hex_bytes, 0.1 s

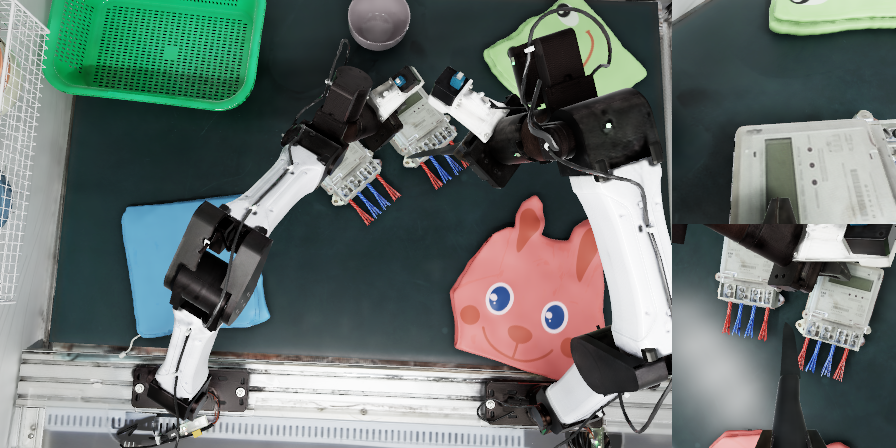R 179 685 198, -35 92 16, 61 9 79, 18. L 110 876 329, 68 59 44, 53 1 -85, 0. Camera 940, 0 99 13, 100 0 0

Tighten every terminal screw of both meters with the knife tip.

7E78868277A47A35FDFFF7FB7FB7FE807804804FFF
